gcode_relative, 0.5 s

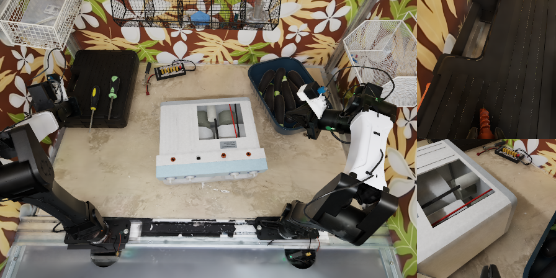R 279 -295 248, 49 71 -50, 82 -57 -1, 0. L 440 455 103, 73 18 -66, 24 -97 -1, 13. Camera -113 -36 834, 48 -2 -88, -2 -100 1

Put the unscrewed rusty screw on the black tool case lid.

T2 G91 G1 X-0.6 Y0.4 Z0.2 A0.0 B-0.5 C-0.1 S5.3
